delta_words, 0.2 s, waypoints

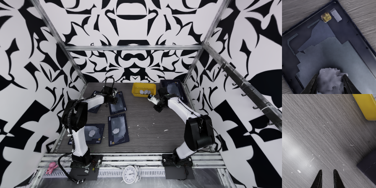R 132 700 407, -22 94 27, 63 -8 77, 20. L -253 780 528, 12 88 47, 96 1 -26, 43. Camera 801, 0 78 62, 100 -1 0

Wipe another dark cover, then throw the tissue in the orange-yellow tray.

R right 0 open 1 L right 27 down 1 near 27 ccw 1 tipright 1 close 43
